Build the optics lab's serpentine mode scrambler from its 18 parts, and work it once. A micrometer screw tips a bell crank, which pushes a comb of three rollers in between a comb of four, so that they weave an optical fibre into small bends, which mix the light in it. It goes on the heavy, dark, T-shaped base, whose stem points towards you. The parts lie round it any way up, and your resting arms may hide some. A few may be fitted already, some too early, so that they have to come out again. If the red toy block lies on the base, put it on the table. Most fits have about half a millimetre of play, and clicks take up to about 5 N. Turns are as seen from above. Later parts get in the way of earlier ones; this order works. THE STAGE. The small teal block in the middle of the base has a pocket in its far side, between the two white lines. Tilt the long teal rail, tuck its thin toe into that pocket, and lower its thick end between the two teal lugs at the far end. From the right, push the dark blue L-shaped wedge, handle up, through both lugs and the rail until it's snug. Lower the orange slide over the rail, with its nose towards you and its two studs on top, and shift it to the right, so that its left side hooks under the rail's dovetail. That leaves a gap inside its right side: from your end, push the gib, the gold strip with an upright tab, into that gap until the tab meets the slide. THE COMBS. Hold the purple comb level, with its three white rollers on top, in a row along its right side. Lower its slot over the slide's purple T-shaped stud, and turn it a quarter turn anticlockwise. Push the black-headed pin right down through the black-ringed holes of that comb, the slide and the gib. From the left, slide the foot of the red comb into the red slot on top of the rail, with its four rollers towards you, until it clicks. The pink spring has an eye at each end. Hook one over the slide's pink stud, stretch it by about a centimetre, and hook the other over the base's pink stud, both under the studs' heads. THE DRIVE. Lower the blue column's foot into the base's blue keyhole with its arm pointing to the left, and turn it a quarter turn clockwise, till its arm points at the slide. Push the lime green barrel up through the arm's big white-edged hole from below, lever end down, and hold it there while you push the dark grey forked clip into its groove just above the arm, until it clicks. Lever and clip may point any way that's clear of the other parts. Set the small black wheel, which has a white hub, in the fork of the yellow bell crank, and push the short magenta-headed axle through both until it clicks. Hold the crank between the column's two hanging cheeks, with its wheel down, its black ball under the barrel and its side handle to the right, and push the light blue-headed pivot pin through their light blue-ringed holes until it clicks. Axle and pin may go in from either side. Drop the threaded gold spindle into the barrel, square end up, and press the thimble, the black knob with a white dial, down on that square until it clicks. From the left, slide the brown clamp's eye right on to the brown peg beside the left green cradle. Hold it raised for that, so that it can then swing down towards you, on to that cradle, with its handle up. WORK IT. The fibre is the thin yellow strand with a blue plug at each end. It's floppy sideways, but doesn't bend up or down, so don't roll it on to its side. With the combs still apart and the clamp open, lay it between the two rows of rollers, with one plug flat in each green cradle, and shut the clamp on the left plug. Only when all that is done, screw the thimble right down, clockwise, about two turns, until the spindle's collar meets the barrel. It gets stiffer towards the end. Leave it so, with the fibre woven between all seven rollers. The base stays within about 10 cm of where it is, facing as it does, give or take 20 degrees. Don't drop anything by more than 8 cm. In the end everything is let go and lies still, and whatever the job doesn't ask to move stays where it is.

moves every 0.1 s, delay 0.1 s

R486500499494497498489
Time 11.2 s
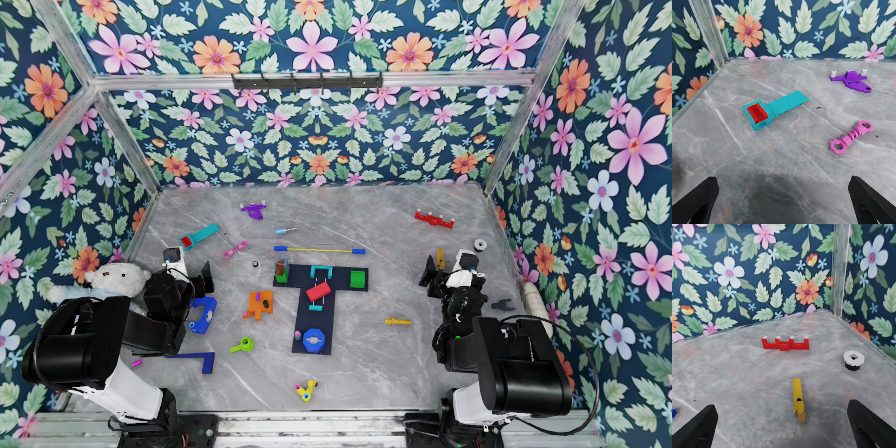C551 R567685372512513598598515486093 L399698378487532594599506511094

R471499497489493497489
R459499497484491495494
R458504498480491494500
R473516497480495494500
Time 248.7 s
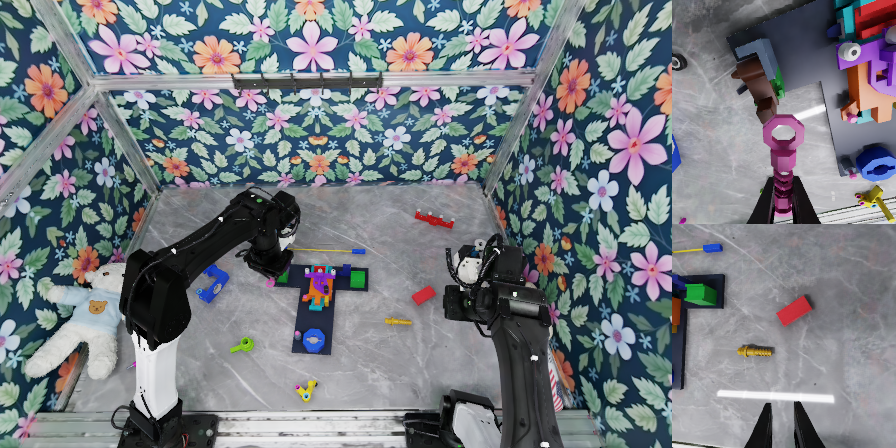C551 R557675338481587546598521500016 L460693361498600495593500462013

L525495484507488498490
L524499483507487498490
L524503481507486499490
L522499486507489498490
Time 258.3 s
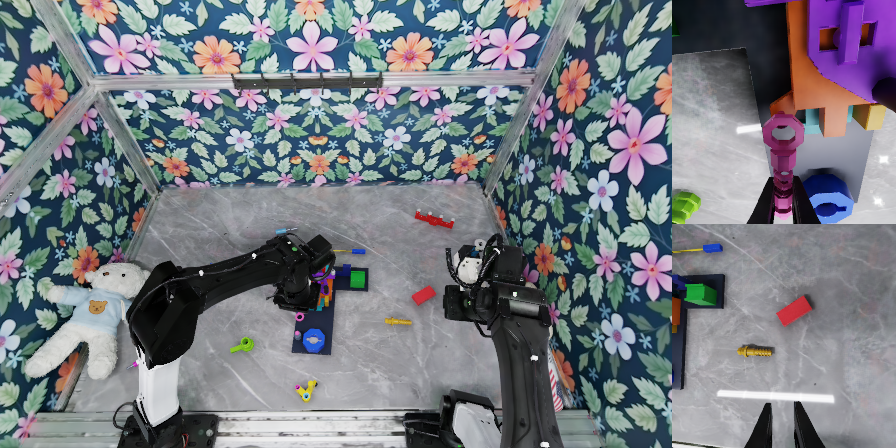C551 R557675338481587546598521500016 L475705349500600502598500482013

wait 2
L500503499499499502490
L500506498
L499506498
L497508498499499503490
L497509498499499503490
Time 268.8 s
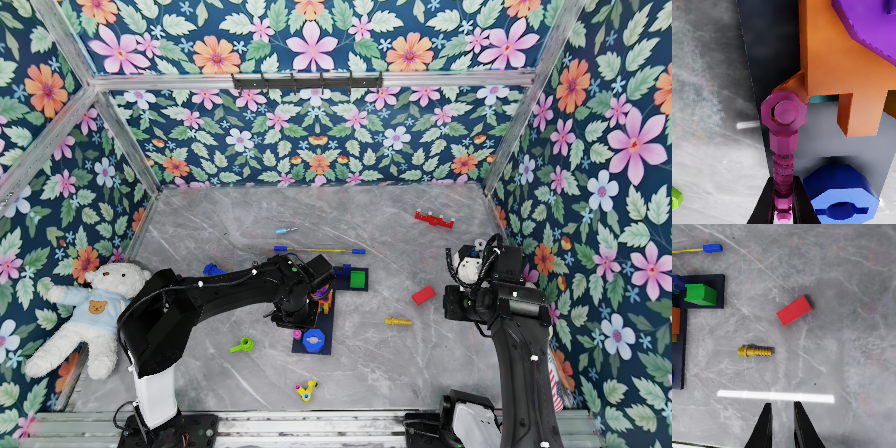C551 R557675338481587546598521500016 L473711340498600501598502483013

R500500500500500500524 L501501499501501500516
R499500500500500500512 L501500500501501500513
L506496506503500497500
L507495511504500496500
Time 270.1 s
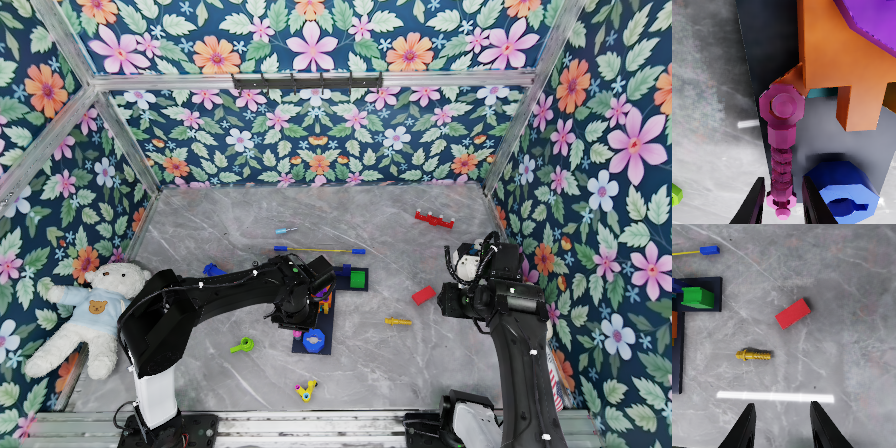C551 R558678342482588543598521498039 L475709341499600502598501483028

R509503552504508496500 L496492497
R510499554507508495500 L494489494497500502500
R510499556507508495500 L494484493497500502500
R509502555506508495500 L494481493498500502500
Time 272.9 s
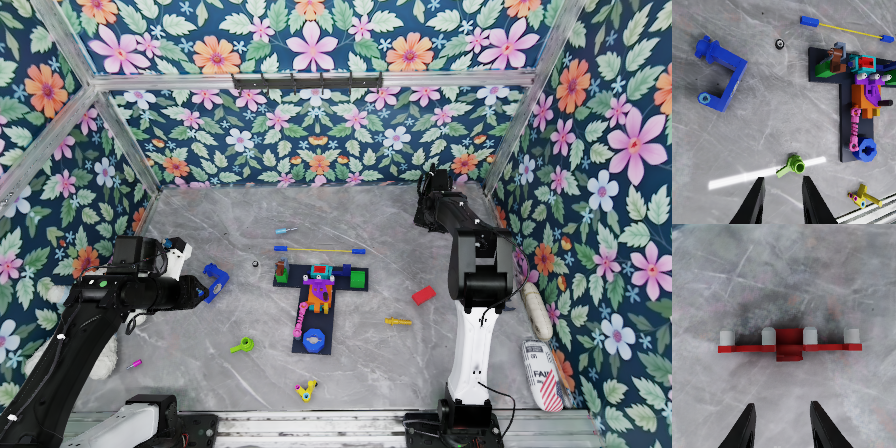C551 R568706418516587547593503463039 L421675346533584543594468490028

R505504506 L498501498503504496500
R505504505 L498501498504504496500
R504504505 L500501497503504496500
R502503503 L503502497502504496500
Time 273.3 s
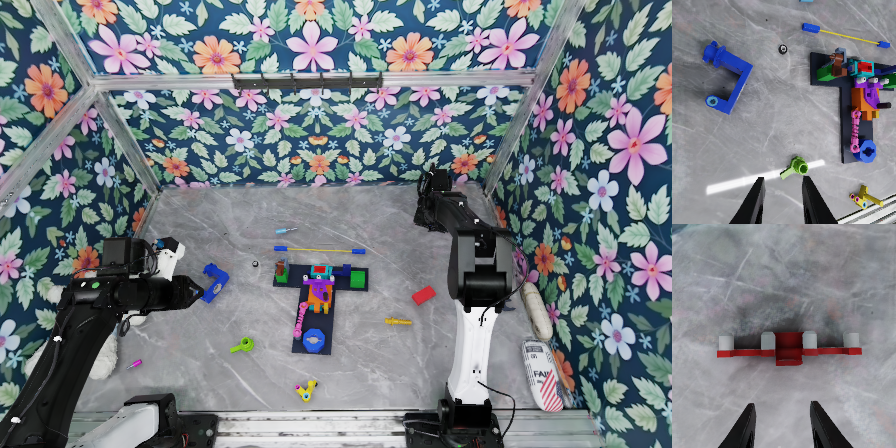C551 R569707419517586548593502463039 L418675346534582545594467490028

R501501502 L505501498502505497500
L506502498501504497500
L505503498501503498500
L505503498501503498500
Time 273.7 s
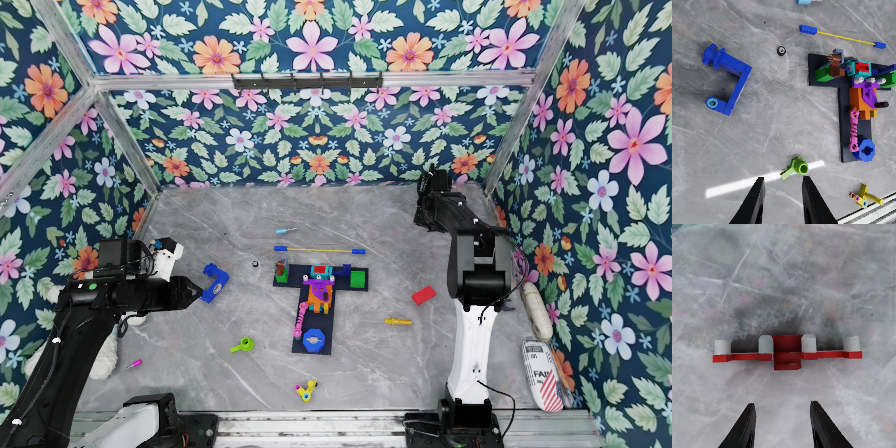C551 R569707420518586548593502462039 L418674346535582545593466488028

L505503498501503498500
L504502498501503498500
L503500499
hold
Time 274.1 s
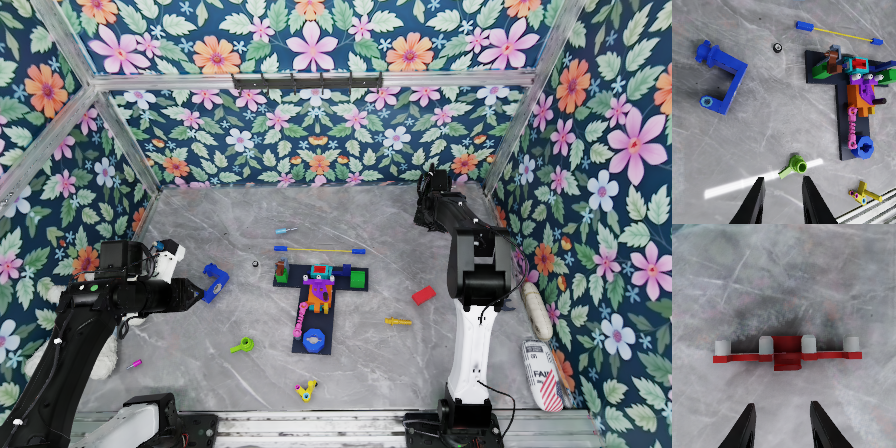C551 R569707420518586548593502462039 L419675345538581545592464486028

hold
hold
hold
hold
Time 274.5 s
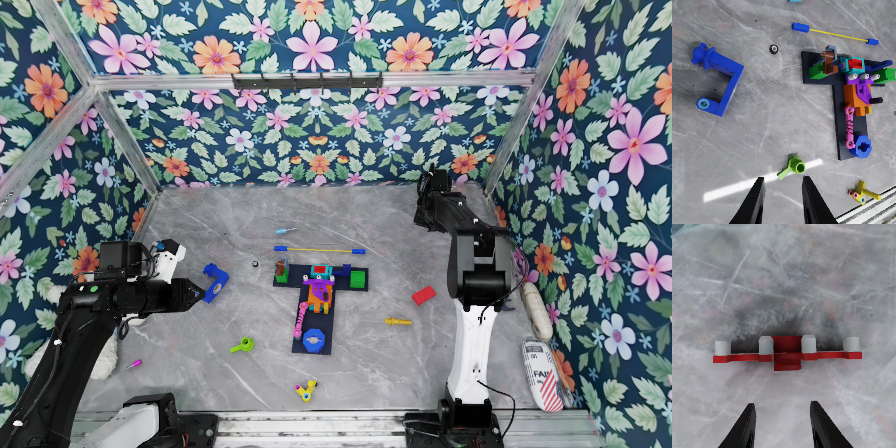C551 R569707420518586548593502462039 L420675345539580545592464485028

R504503502
R507506504501500499500
R507510507
R508515507
R508516507
R507514507
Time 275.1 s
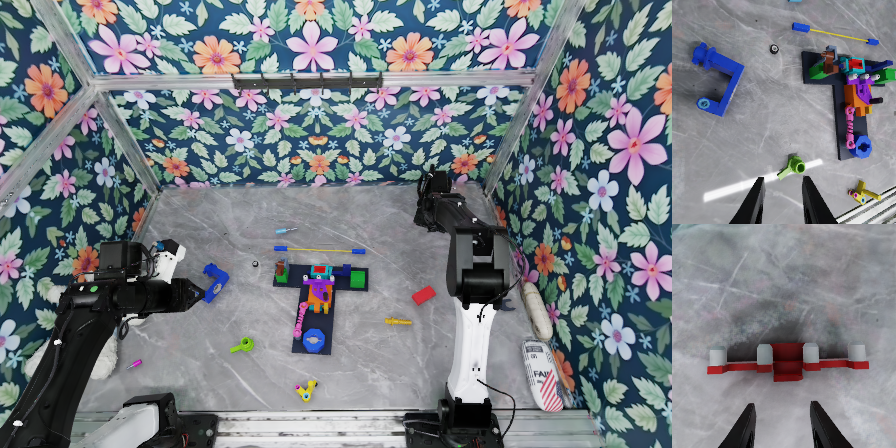C551 R570711422518586548592502461039 L420675345539580545592464485028

R506510507
R504505505
R504505505
R505506504
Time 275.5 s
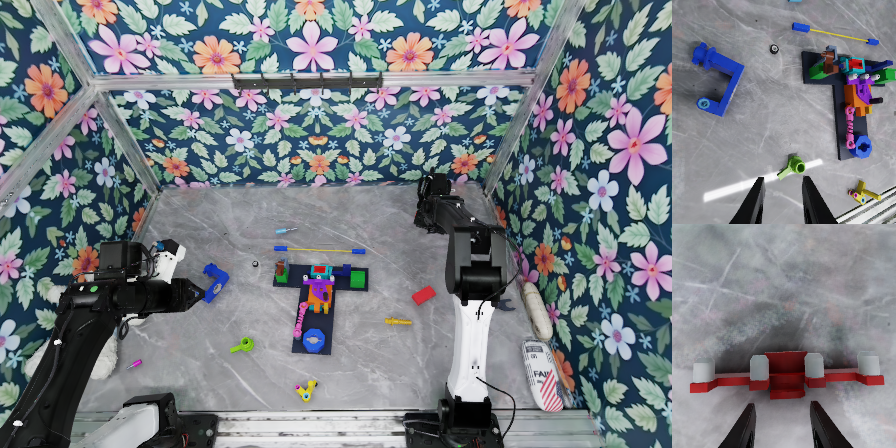C551 R571713423518586548592502461039 L420675345539580545592464485028

R505509505
R506510504
R505508503
R504504502
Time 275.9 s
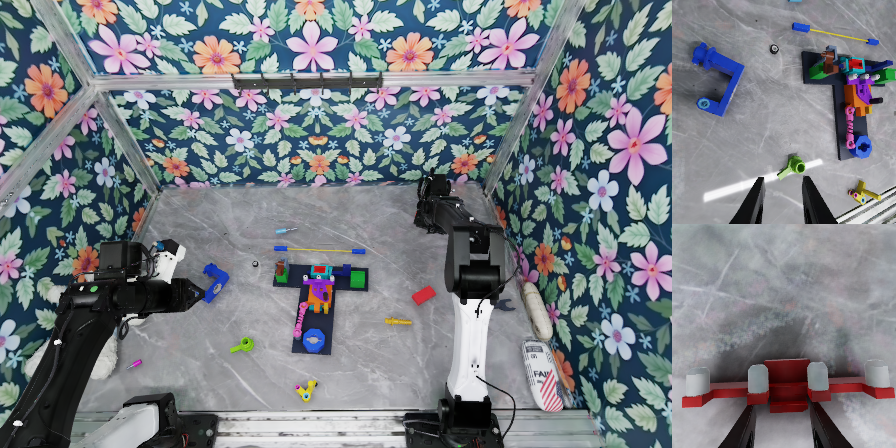C551 R572715425519586548592502461039 L420675345539580545592464485028

R503502501
R503501501
R503501500
R503501500
R503501500
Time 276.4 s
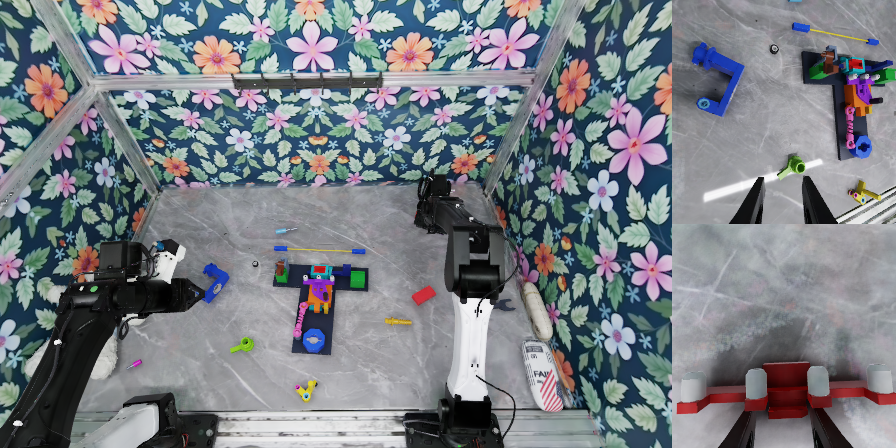C551 R572715425519585549592502461039 L420675345539580545592464485028

R502502500
hold
hold
hold
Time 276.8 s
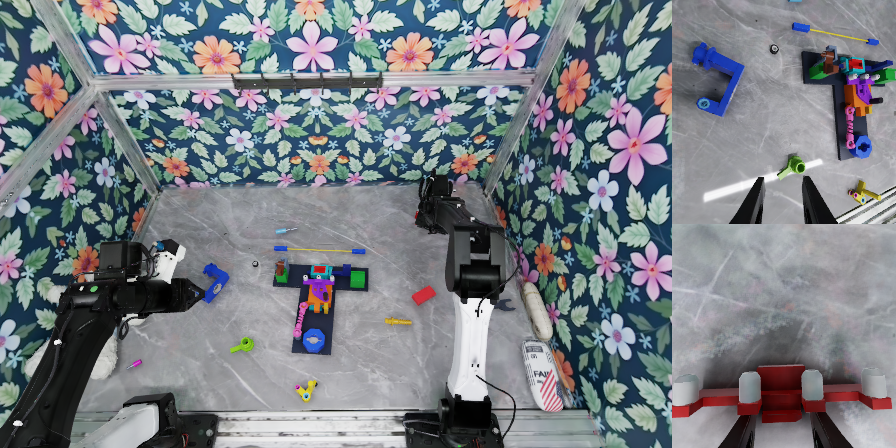C551 R573716425519585549592501462039 L420675345539580545592464485028

hold
hold
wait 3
R499500500500500501475
R499500500500500501475
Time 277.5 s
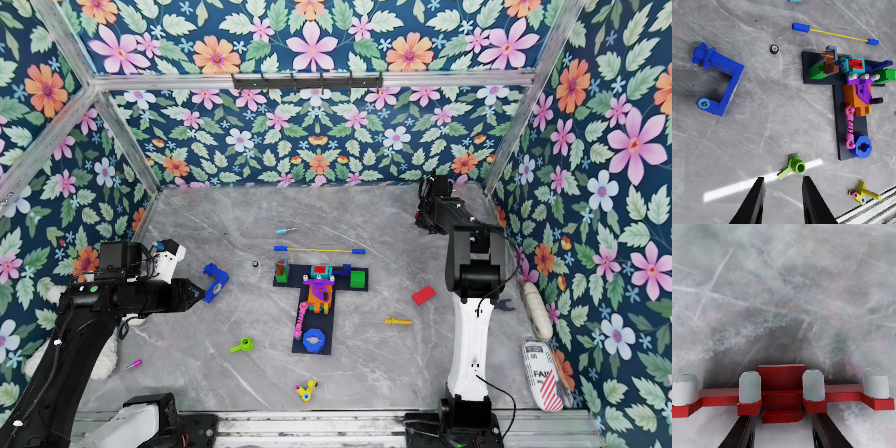C551 R573716425519585549593501462027 L420675345539580545592464485028

R499500500500500501487
R499500500500500500491
R500500500500501500491
R500500500500501500491
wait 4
L514499507498499497529
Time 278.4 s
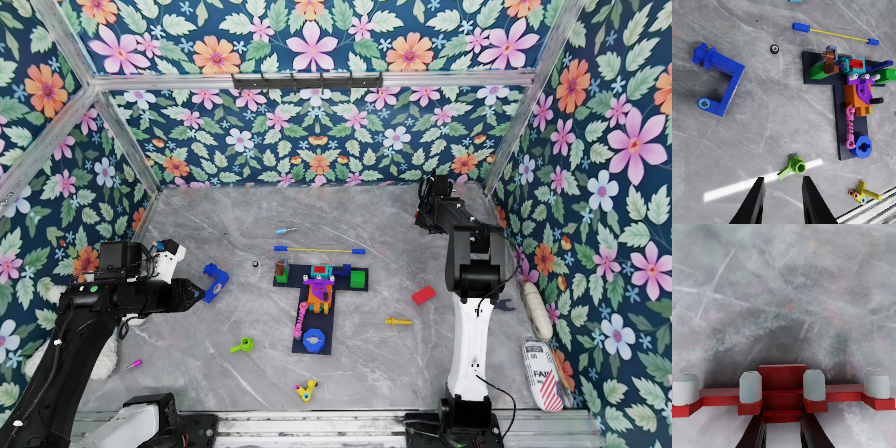C551 R573716425518585549593502462023 L419675345538581545592464485028

L527498514497499493529
L525498514497499494515
L527495520499496492500
L530492526500494491500
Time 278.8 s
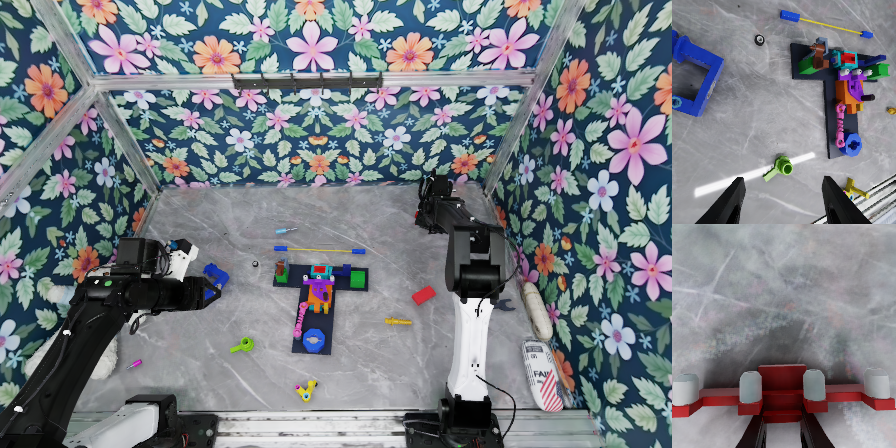C551 R573716425518585549592502462023 L426677346542581540590459488056

L538491531500495489500
L529490527501496491500
L529489528501494490500
L533488529501494489500
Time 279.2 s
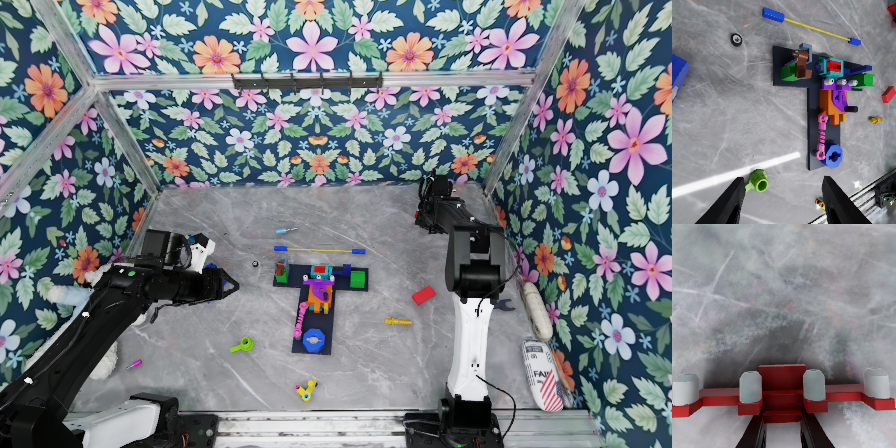C551 R573716425518585549592502462024 L435678351547580538587452492056

L542490532500495488500
L533490527501496490500
L533489527502496489500
L536488529502495488500
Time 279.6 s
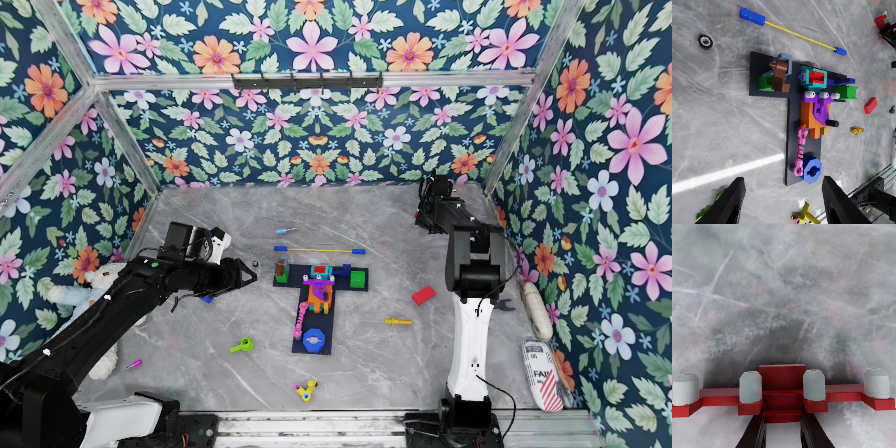C551 R573716425519585549592502462024 L446679357553577536583444497056

L544490532501496487500
L537490526501497489500
L536489526501497488500
L539488527501497487500
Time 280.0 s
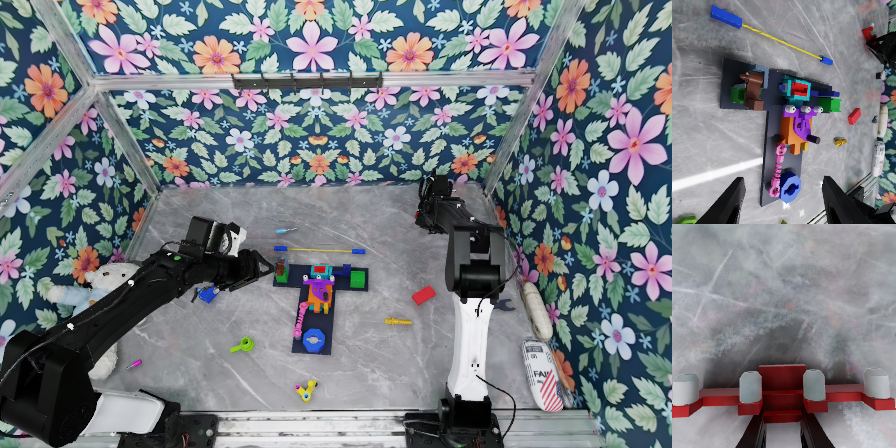C551 R573716425519585548592502462024 L455681362557574535578438502056

L546490531500497485500
L539491524501498488500
L539490523500498487500
L541488525501497486500
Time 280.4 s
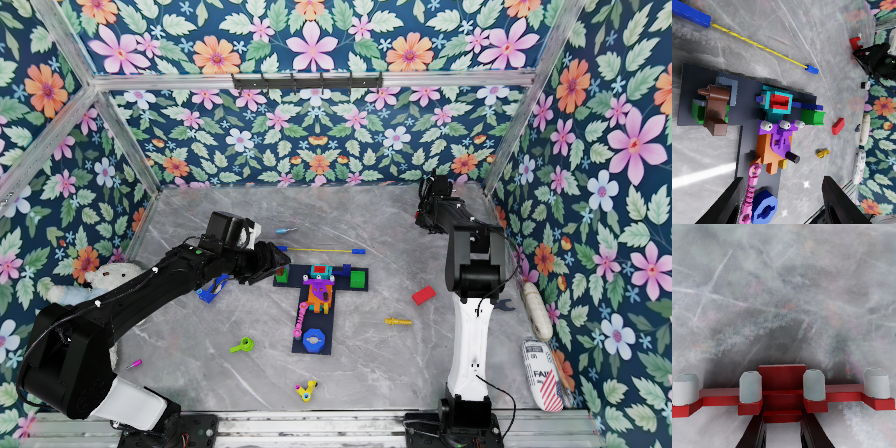C551 R573716425519585548592502462024 L465682368562570535573432508056

L548490529500498485500
L539491523500499488500
L539492523500498487500
L541490524500498486500
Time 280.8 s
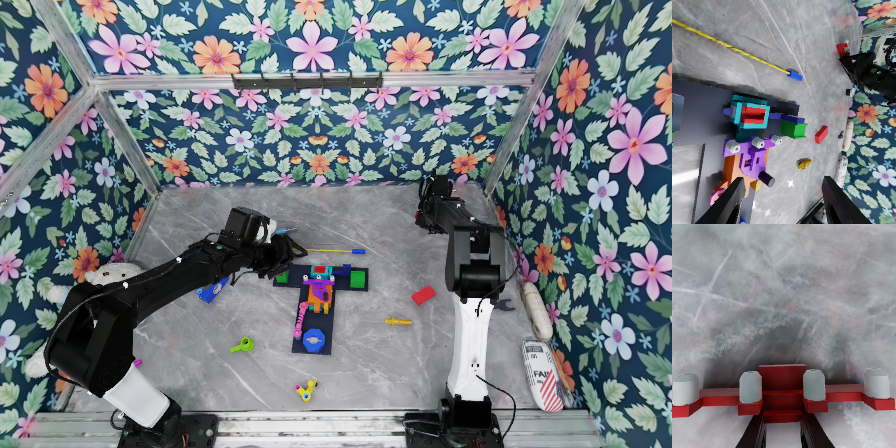C551 R573716425519585548592502462024 L475684374567566535566426512056

L548492527500498485500
L540493521500499488500
L540493520500499487500
L541492522500499486500
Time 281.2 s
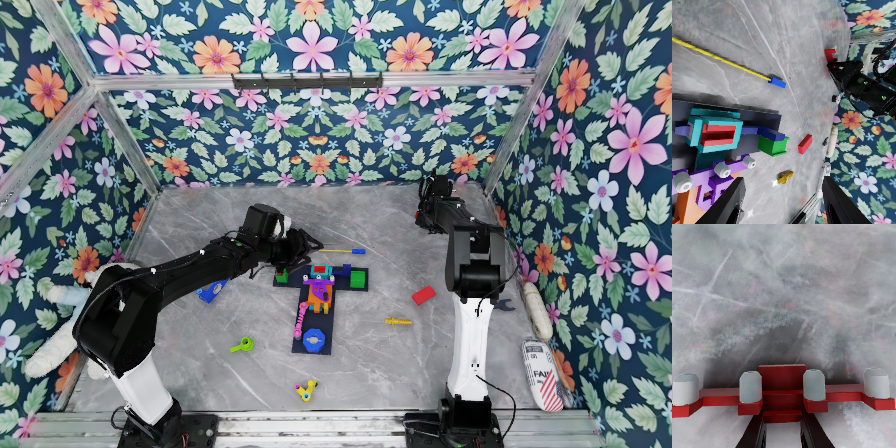C551 R573716425519585548592501462024 L485686380572561535559421517056

L548493527500498485500
L540494520500499488500
L540495518499499488500
L541494520499499487500
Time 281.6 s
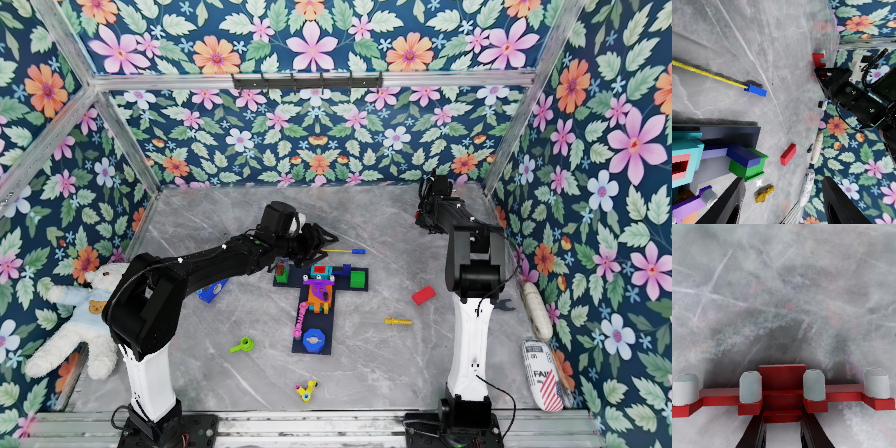C551 R573716425519585548592501462024 L496688385576555535551417521056

L547496525499499485500
L539498518500500488500
L539499516499500488500
L541498517499499487500
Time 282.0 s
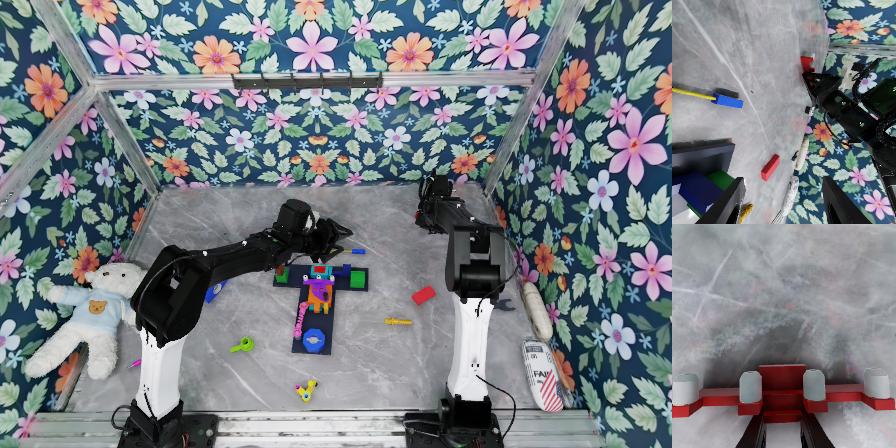C551 R573716425519585548592501462024 L505690391580549535543413526056

L548497523499499485500
L538499515499500488500
L537502514498499488500
L538502516498499488500
